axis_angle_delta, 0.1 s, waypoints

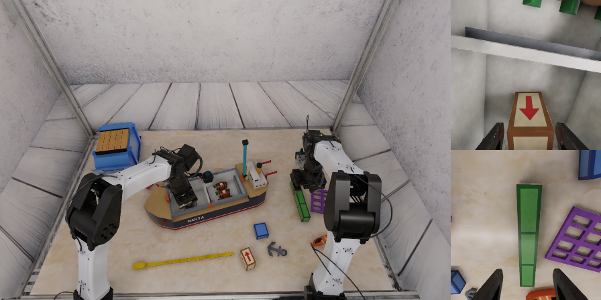R 357 -334 82, 0 0 -100, 5 -100 0, 56. L 343 84 52, 5 -12 -99, -90 -44 1, 52. Camera -136 -49 865, 66 -1 -75, -2 -100 -1

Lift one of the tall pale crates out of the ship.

right position: 0.0 -0.1 0.0; rotation: -0.79 -0.58 -0.20 0.2; gripper: 5.7
left rotation: -0.10 -0.96 0.24 0.8; gripper: 2.0
